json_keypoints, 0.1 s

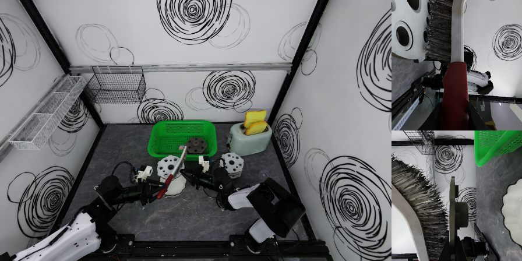R 244 -2 179, 37 93 0, -3 1 -100, 6. L 147 64 227, 21 -98 -5, 6 -3 100, 31. Camera -148 -69 882, 67 1 -74, 0 -100 -1
{"right": {"points": [199.3, -113.8, 179.3, 244.1, -2.4, 191.9, 243.4, -2.2, 166.2]}, "left": {"points": [122.0, 181.0, 232.9, 149.0, 62.9, 252.7, 145.8, 64.7, 201.7]}}

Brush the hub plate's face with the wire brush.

{"right": {"points": [198.9, -112.7, 181.2, 242.1, -0.8, 191.8, 241.7, -0.5, 171.8]}, "left": {"points": [119.2, 210.1, 216.5, 147.1, 93.0, 213.1, 143.4, 94.4, 193.5]}}
